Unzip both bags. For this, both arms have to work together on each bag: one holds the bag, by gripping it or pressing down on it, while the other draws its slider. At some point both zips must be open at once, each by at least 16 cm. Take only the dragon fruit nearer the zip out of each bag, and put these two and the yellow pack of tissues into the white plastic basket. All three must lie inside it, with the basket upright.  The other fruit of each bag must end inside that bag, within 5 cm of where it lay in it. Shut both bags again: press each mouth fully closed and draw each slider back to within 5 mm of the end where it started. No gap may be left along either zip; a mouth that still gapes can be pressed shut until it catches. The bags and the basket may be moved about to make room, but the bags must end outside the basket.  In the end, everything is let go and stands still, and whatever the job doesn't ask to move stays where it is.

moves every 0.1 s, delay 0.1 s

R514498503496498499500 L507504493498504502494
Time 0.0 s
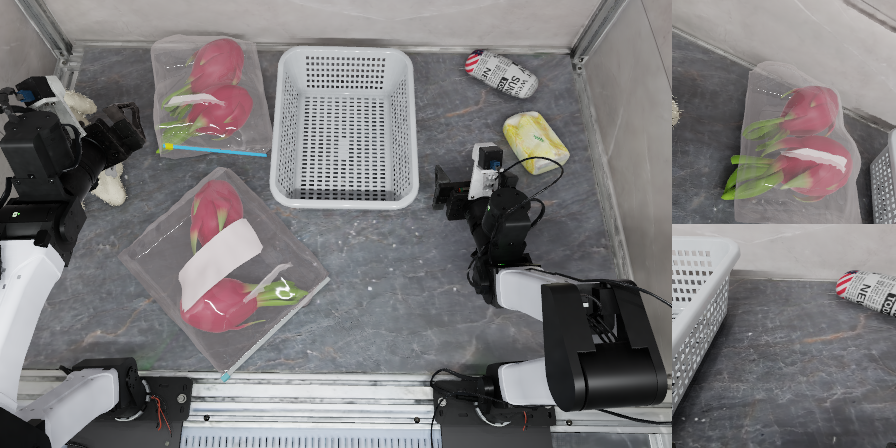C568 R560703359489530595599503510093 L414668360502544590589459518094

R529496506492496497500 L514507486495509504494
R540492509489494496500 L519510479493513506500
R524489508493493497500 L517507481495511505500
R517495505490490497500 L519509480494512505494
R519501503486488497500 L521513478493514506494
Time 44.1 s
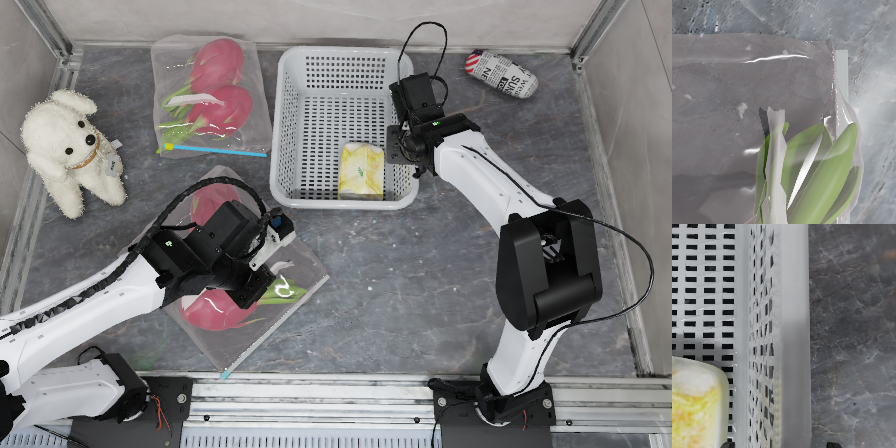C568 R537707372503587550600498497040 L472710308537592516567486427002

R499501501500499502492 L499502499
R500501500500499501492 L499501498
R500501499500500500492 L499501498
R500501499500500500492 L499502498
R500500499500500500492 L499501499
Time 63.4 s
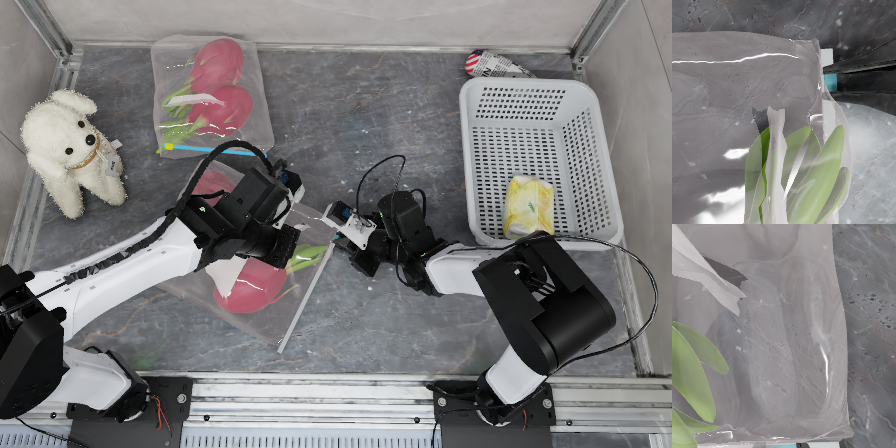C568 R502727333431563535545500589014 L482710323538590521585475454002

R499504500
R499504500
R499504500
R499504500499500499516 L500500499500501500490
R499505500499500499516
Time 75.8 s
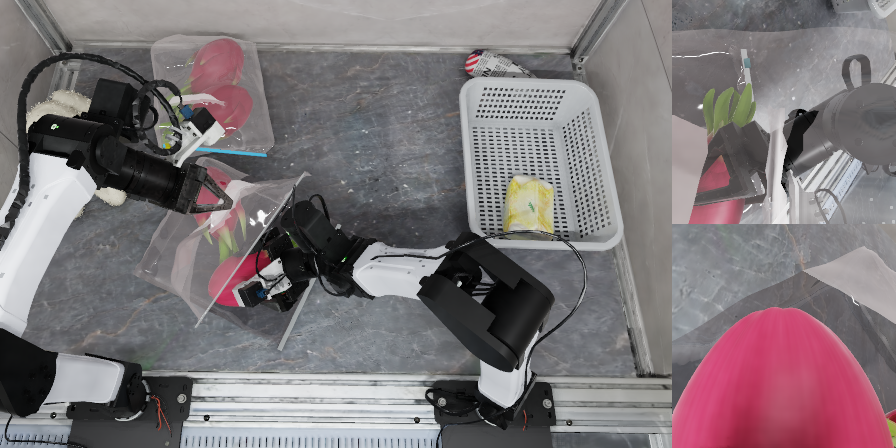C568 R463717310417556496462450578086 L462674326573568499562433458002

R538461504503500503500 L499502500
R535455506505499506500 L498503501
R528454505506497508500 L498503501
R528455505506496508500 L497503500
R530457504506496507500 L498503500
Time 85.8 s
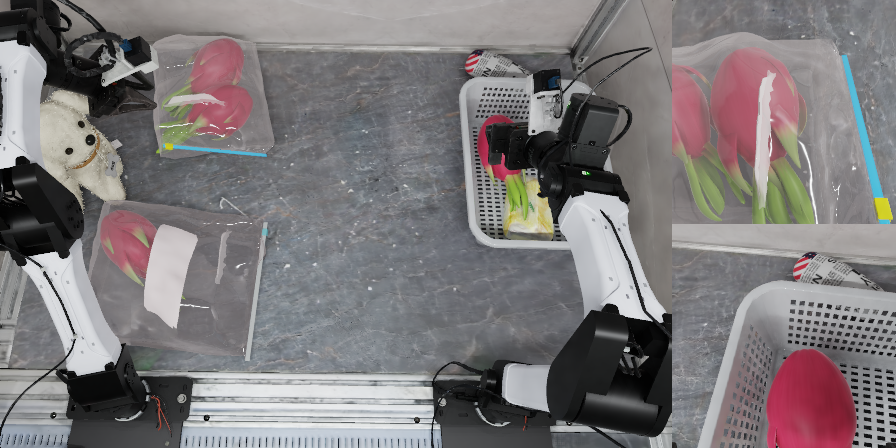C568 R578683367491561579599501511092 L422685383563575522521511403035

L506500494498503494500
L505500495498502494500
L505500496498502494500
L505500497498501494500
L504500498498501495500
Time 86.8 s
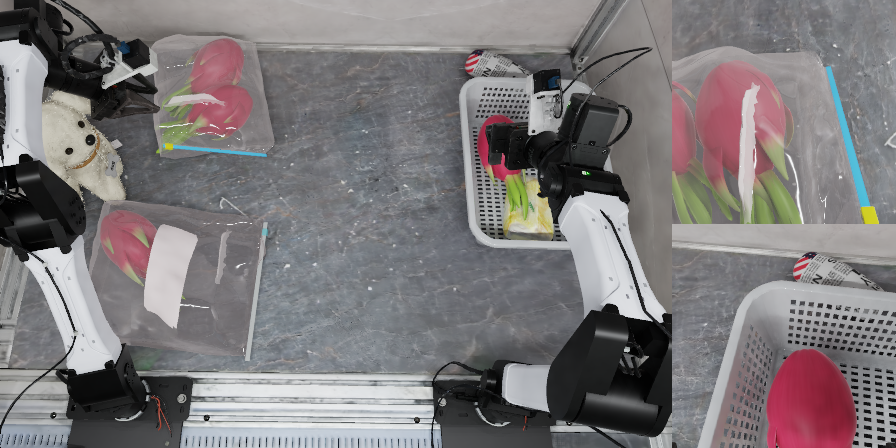C568 R578683367491561579599501511092 L424686381568571518518508402035

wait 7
L505506508
L511514516
L516520522
L517526523499501500500
L518524520
L517520514
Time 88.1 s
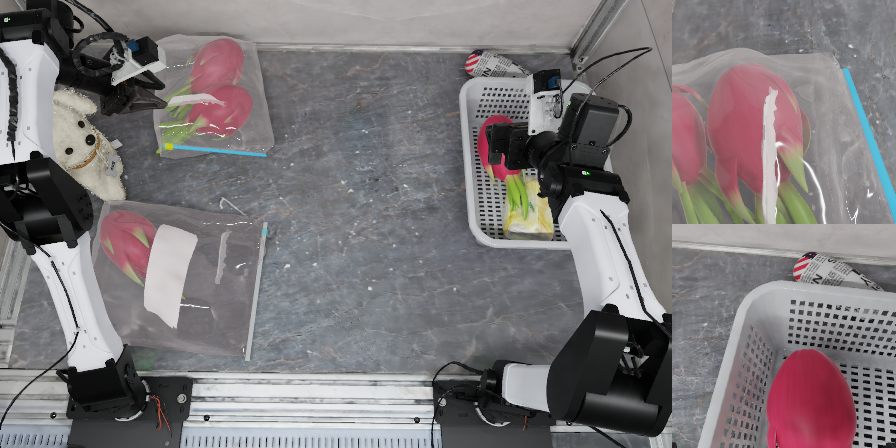C568 R578683367491561579599501511092 L426690387568571519517509402035

L514516509
L513515506
L511511504
L510507503
L510504503
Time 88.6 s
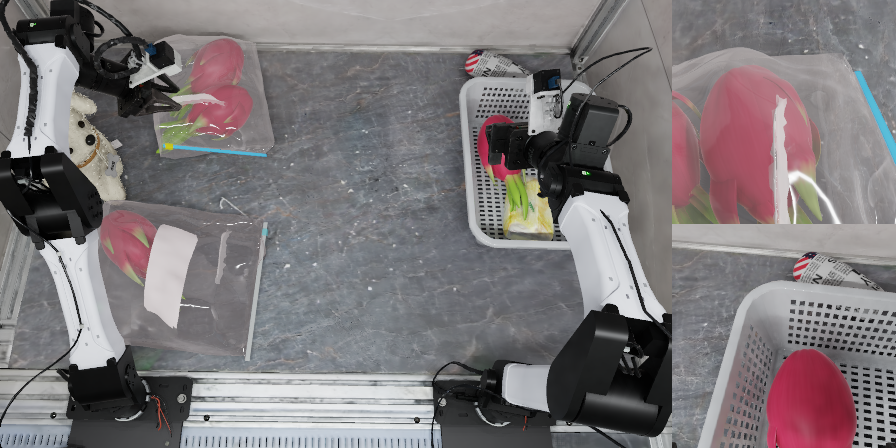C568 R578683367491561579599501511092 L430696389569571517517508402035

L511504503
L511503502
L512503501
L510503500500500502465
L509503500500500502465
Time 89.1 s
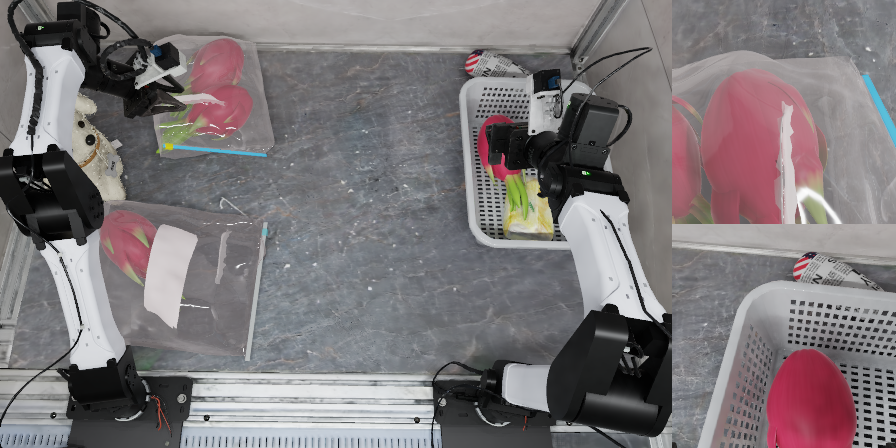C568 R578683367491561579599501511092 L432697390569570518517509402024

L506504500499500503486
L504505499
L504504499
L504505499
L504505499
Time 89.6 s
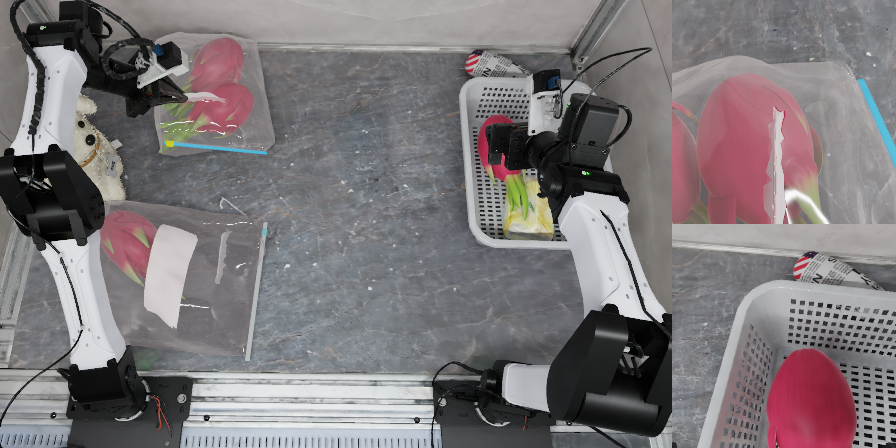C568 R578683366491561578599501511092 L433697391569570519518509402002

L503505499
L502505498
L500505498
L499504497
L499504497
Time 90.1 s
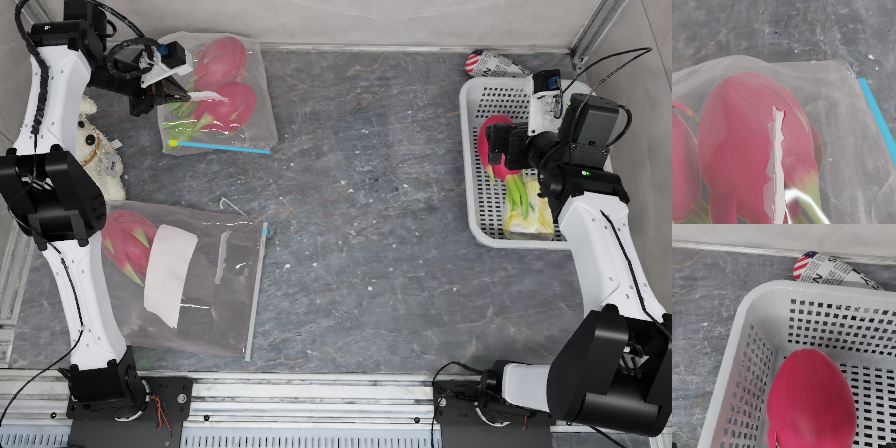C568 R578683366491561578599501511092 L434697391569570519517510402002

L499504497
L499504497
L499504497
L499504498
R489500490500500500495 L510503495499499501498
R478500480500500500495 L520502493499497501498
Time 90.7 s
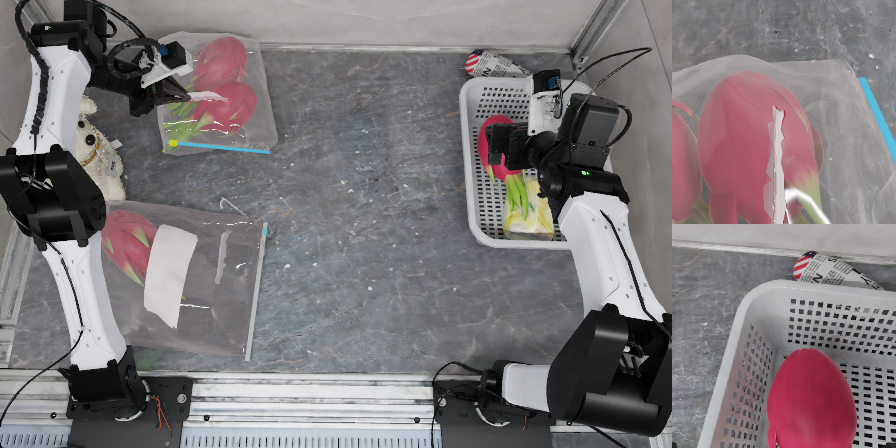C568 R578684366491562578599501511092 L434697391569570519518510402002

R470498473501501499492 L528501492499495501498
R468488471503502499492 L533501496500495500498
R471486471503503499492 L533500501502493499498
R474491471502504500492 L530499503502492499498
R475496470501505500492 L530499504502492498498
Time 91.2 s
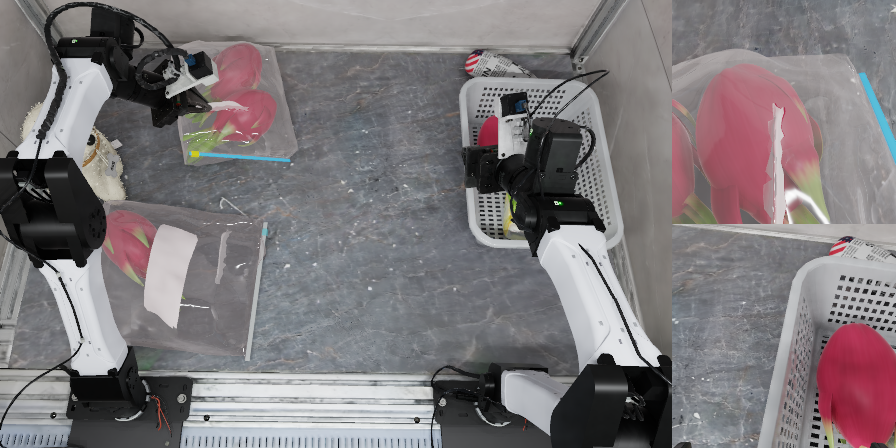C568 R564684356488562578599500515078 L445697385565573521521509403002

R475498469500505500492 L531498504502492498498
R476496470500506500492 L531497503502492497498
R477495470500506500492 L532497501502492497498
R478497469500507500492 L533496500502492496498
R480498469500507500492 L532496499502492496498
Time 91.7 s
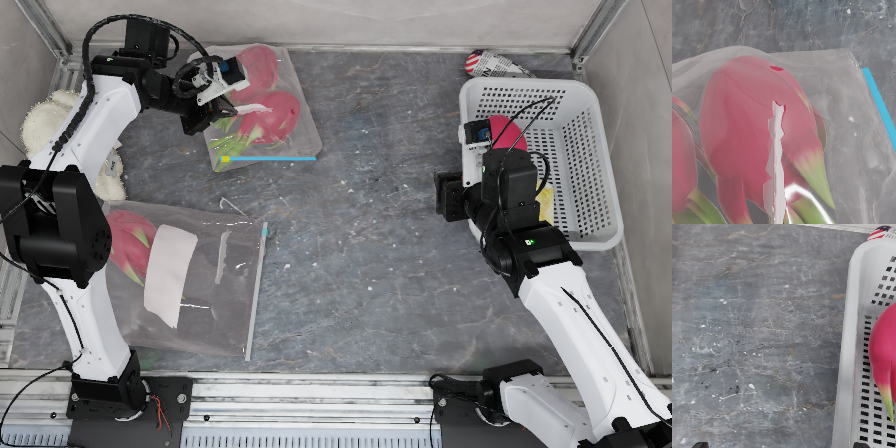C568 R549684344487562578599500517063 L457697383561574528529512405002

R480499469500507500492 L532495497501492496498
R480498470501508500492 L531494495501491496498
R481498472501508500492 L531494493501491495498
R480499476500504502492 L533493486499487494498
R480500480498500504492 L535493481497484492498
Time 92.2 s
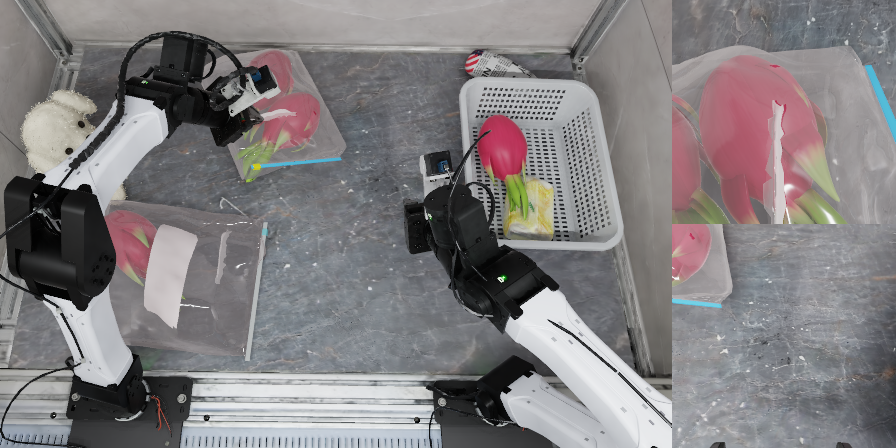C568 R535685332485562577598500519048 L469697379557574535538514409002

R489499487499500503492 L527493486497487492498
R484500492498495505492 L524492482495484490498
R478501494497490506493 L521492479495481489498
R480501496498490506500 L516493481495484490498
R474501498498486507500 L519492477494483489498
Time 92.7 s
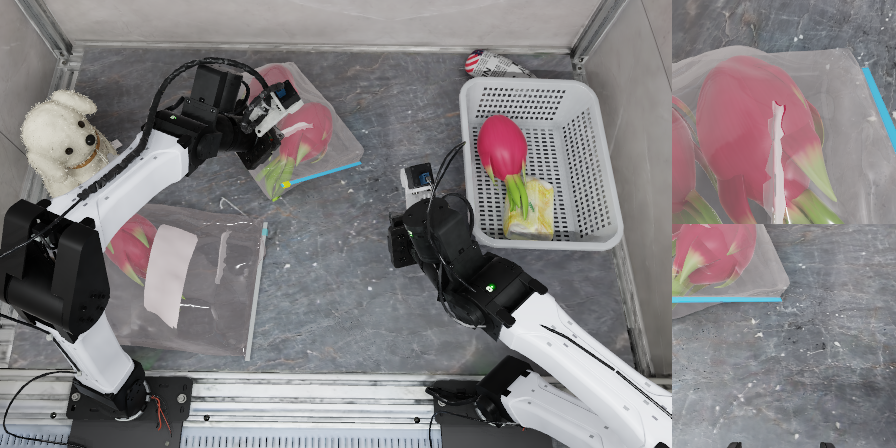C568 R528686328477565573597505525035 L478697369551574544555510417002

R470499500498483509500 L520493475494481489498
R474498501499485507500 L516493479495484490498
R473497502498483508500 L512492489496489491498
R471496502499481509500 L505493500497494492498
R469496503498480510500 L502493504498497493498
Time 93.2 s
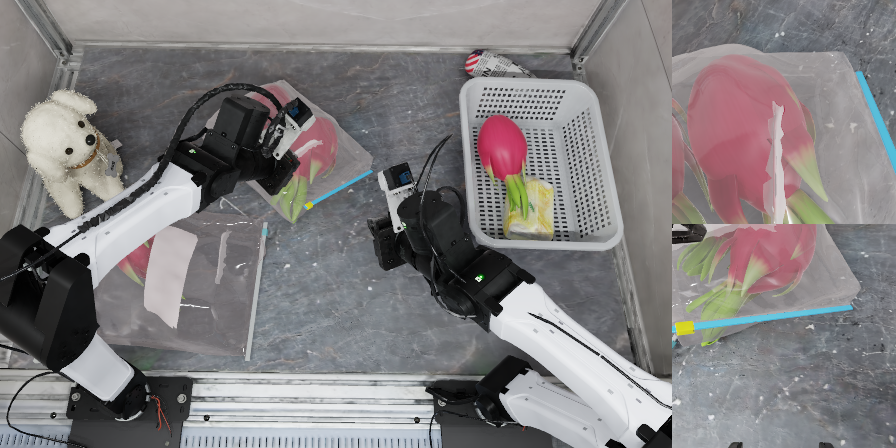C568 R519690327460567563590515541034 L484697359546574548569504428002

R469493502499480510500 L502493504499498494498
R472489502501482510500 L502493504500499494498
R478484503503487509500 L502493504500499494498
R481481504504489508500 L502495504500500495498
R483481505504490507500 L503496503501501496498
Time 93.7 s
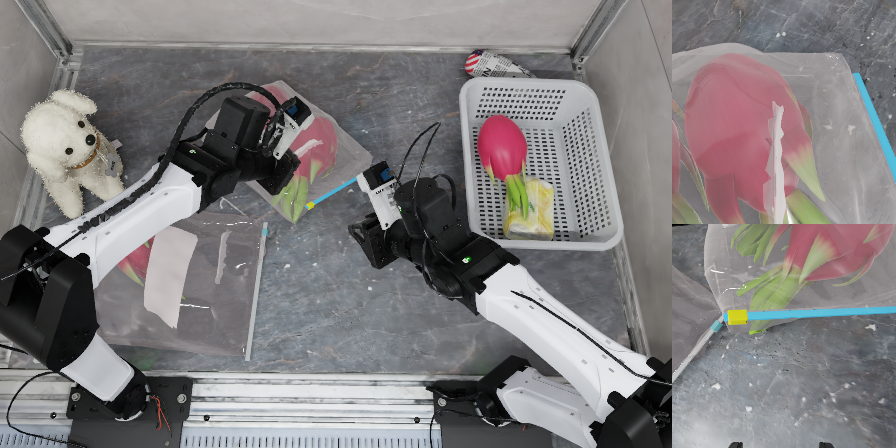C568 R511694327444568548579525556034 L484697359546574548571502430002

R484483506503491507500 L503497503501501496498
R484483507503491507500 L503498503501501496498
R485483506504491507500 L503500503501501496498
R485483506504491506500 L503501503501501497498
R487482506504493506500 L503501503501502497498
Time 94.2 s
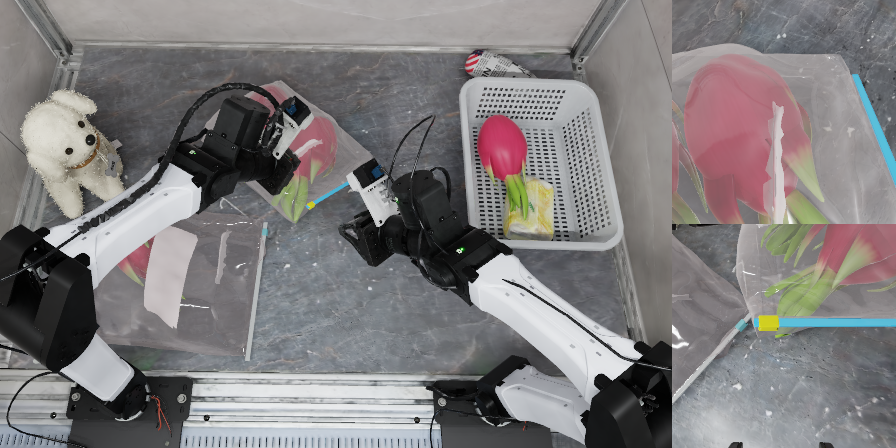C568 R507695327437566541572531562034 L484697359547574549572501430002

R490481507505495505500 L503501503501502497498
R493481507505497504500 L503501502501502497498
R495482507505498503500 L503501502501502497498
R495483507505499503500 L503501502500502498498
R496484506505499503500 L503501502
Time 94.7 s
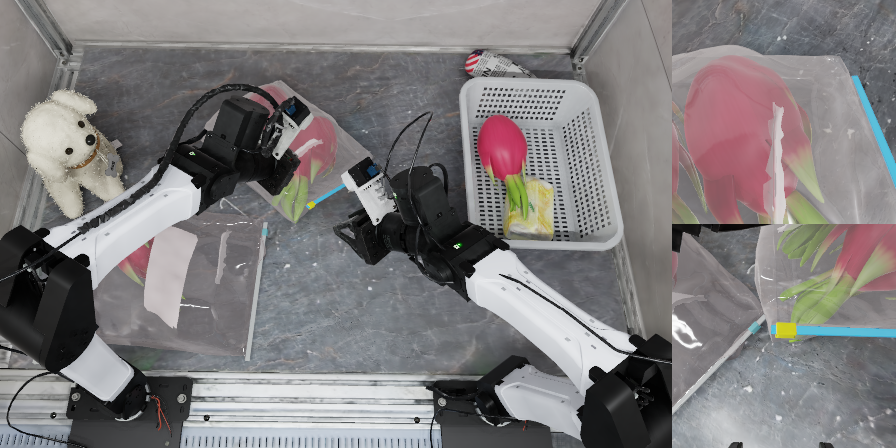C568 R505694327434564538569532565034 L484697359547573549572501430002

R497487505504500502500 L503501502
R498491503503500502500 L503501502
R499494502 L503501502
R500496501 L503501502
R501497500 L503501503
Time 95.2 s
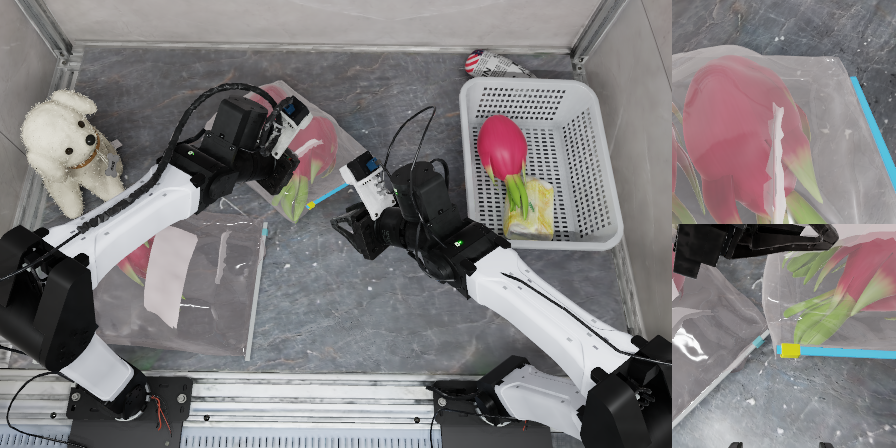C568 R504691328432562540568531567034 L484697359548573548571499430002

R501498500 L502501502
R500498500 L502501502
L501501502
hold
hold
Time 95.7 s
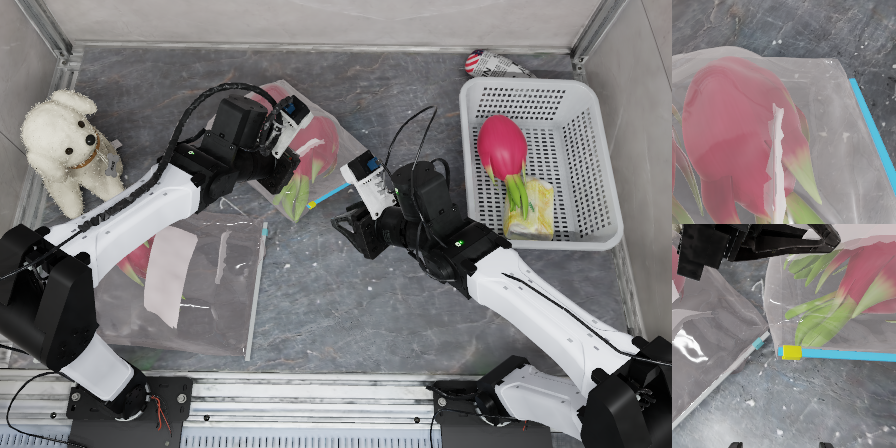C568 R504690328432561540568531567034 L485697359549572548571499429002

hold
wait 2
R492507506
R484514513
R477521518
R475524519
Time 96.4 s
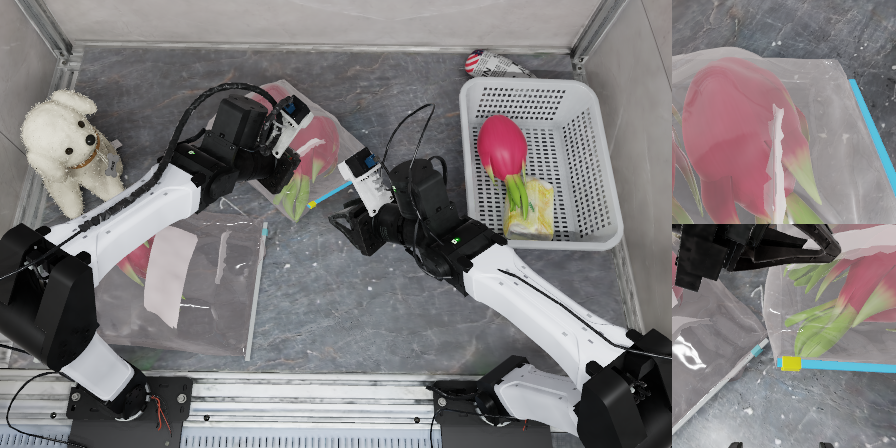C568 R502692331432561541567531567034 L485697360550572548571499429002

R480517514
R483510513
R485508512
R488508509
R490512506
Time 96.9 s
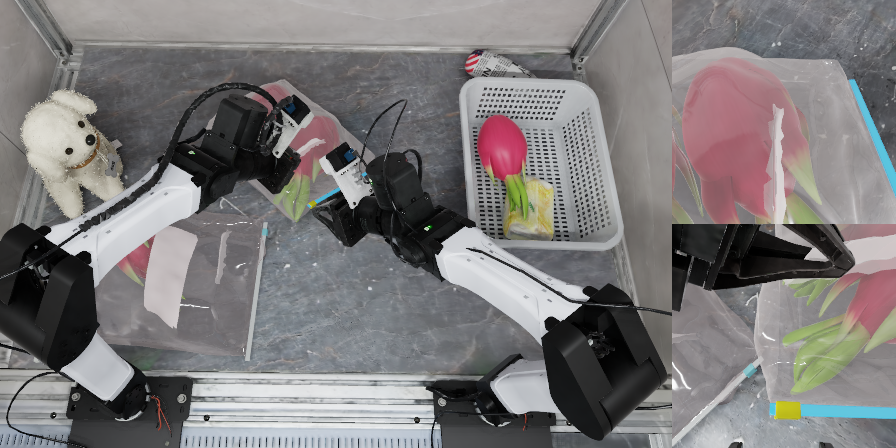C568 R495697336431560540566531568034 L485697360550572548571499429002

R491513505
R490513505
R492512504
R493512503498501499495
R494513503498501499495
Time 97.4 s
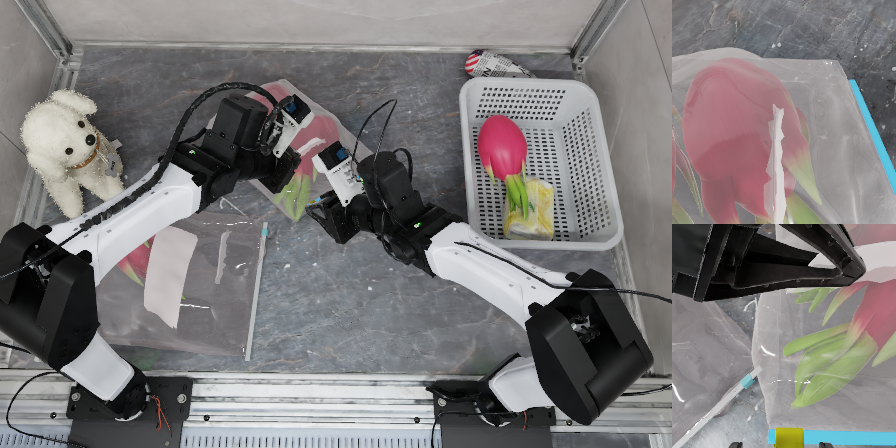C568 R493699338431560540566531568033 L485697360550572548570499429002

R495513502498501498495 L499501499
R495513501498501498495 L498501499
R495511500498501499495 L498501499
R495510501498501499495 L498501499
R495511501498501498495 L498501499
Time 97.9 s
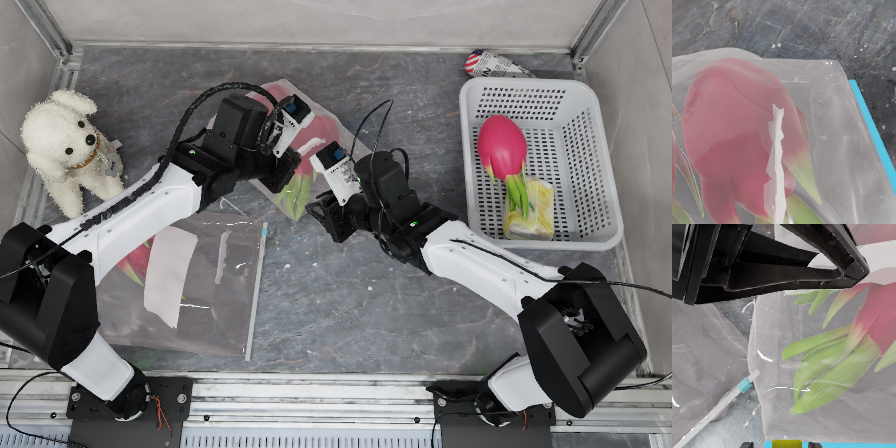C568 R492700339431560540566531568024 L485697360550572548570499429002

R496511500498501498495
R496510499498502498495 L499501499
R497510499498502498495 L499501499
R497510499497501499495
R496509498497501499495
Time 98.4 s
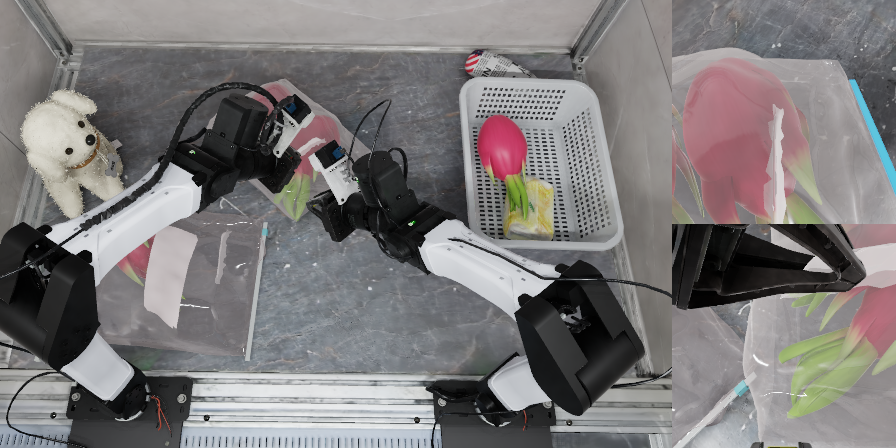C568 R491700340431560541567530568015 L485697360550572548570499429002

R496509498497500499495
R497509498497500499495
R498509497498500499495
R498509497498500499509
R498509497
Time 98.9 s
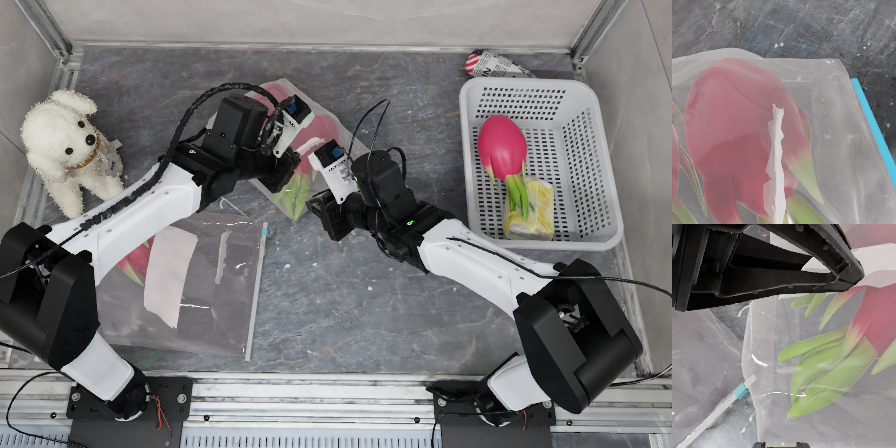C568 R491701340431560542567530567014 L485697360549572549570501429002

R501506500 L500500499
R504503503 L499500498
R513511512497499498500 L499500498
R521518521497499498500 L499500497
R528524528497499497500 L500500497
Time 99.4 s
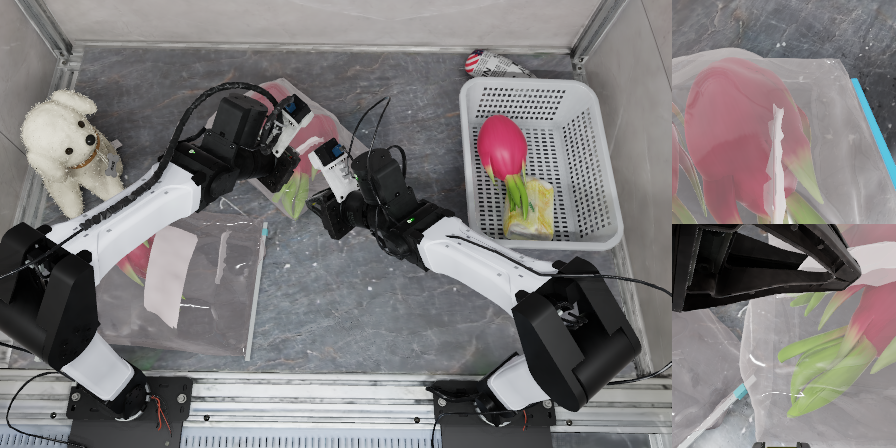C568 R492701341431560540567532567014 L484697361549572549571501429002

R531527530498499496500 L500500497
R531527530499499496500 L500500497
R531527529500498496500 L500500497
R531527529500498496500 L501500496
R531527529500498496500 L501500496
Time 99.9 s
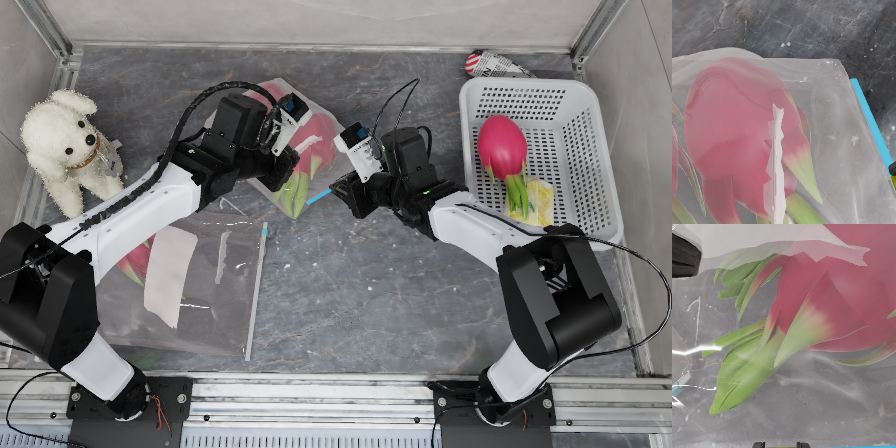C568 R502709353431562537567534566014 L484697361548572550572500431002

R530526527500498496500 L501500496
R527523523500498496500 L501500496
R523520518500498496500 L501500496
R516515510500498496500 L501500496
R514513508500498496500 L501500496
